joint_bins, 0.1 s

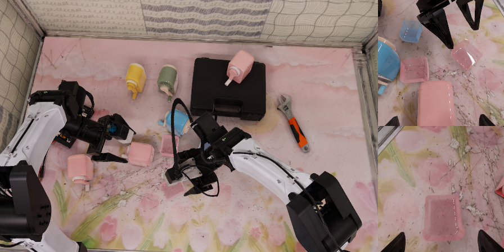R joints 41 116 79 -42 -42 -75, 231 47 69, -34 60 -72, 87 49 0, 75. L joints 3 108 79 -74 47 109, 306 199 127, -12 -75 -65, -99 17 -1, 78. Camera 77 22 911, 35 1 -94, 5 -100 0

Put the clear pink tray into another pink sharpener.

128 128 128 128 128 128 207 128 129 127 129 128 128 208
